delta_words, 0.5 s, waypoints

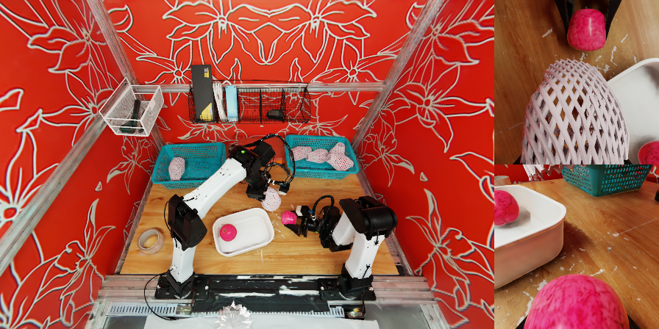R 179 841 387, -90 23 36, 38 3 93, 58. L 61 677 421, 32 95 6, -30 15 -94, 59. Camera 875, -1 77 64, 100 1 0

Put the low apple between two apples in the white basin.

R left 105 up 89 near 20 tipnear 10 cw 2 tipright 24 close 5 L left 77 up 18 away 58 tipaway 6 ccw 24 tipright 12 close 6
